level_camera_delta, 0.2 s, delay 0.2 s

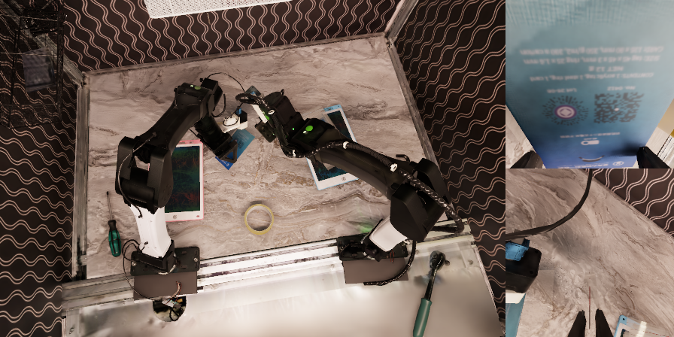R 26 753 409, -31 67 68, 73 -29 62, 10. L -94 843 320, 34 89 -29, 59 -44 -67, 75. Camera 918, -1 95 31, 100 2 0

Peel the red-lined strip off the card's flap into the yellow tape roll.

R490517487491493499494 L510495518509499494490
